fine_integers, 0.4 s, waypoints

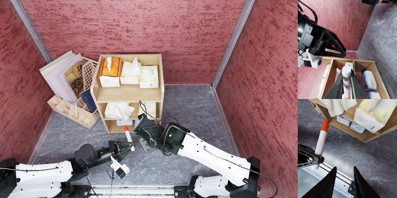R 172 -83 242, 42 24 -87, 51 -86 0, 44. L 155 -6 223, 37 -93 2, -9 -5 -99, 17. Camera -139 -87 905, 64 1 -77, 1 -100 0
17157,-8334,24234,-28181,-7679,-7351,4392,15536,-638,22303,-5043,20150,-20888,1650

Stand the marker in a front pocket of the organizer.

18166,-9837,25743,-27706,-9923,-10801,4495,17899,4194,21862,-8620,19962,-20741,1192
